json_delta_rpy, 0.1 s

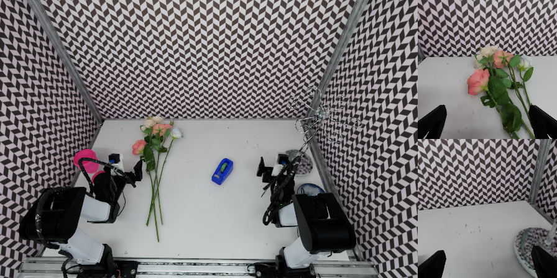R 377 -308 132, 99 -8 -9, -8 -100 -1, 93. L 384 295 112, 98 -9 -16, -9 -100 3, 93. Camera -127 -64 869, 64 2 -77, 1 -100 -2

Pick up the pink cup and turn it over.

{"left": {"position": {"x": -11.1, "y": 8.9, "z": 1.7}, "rotation": {"roll": 0.0, "pitch": 0.7, "yaw": 0.5}}}
